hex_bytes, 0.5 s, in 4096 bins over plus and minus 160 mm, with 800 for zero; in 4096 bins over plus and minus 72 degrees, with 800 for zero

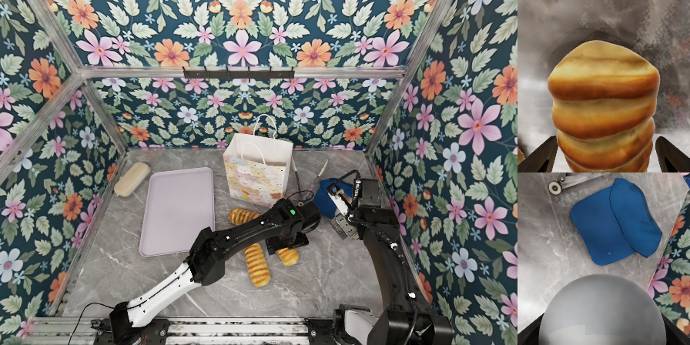R 289 723 403, 14 85 51, 80 -40 45, 90. L 93 872 365, 3 100 4, 97 -4 26, 90. Camera 893, 0 78 63, 100 0 0

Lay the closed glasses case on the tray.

82D7F98067F580E7FF7A59AD6883B272383987A0B8
